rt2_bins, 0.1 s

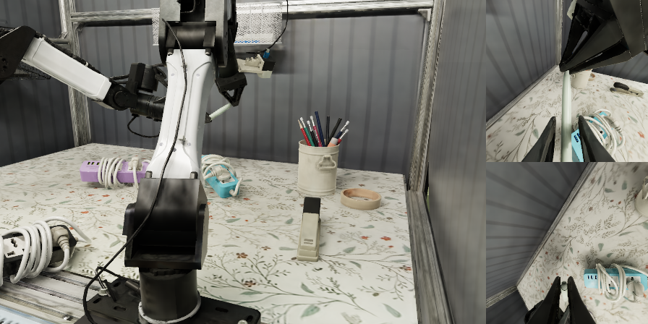R 552 -154 208, 57 3 -82, -66 -58 -48, 8. L 529 -85 159, 29 -93 -21, -94 -32 11, 31. Camera -300 -512 298, 90 35 -26, 36 -93 0

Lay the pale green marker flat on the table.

0 128 128 128 128 128 128 247 128 128 128 128 129 128 175
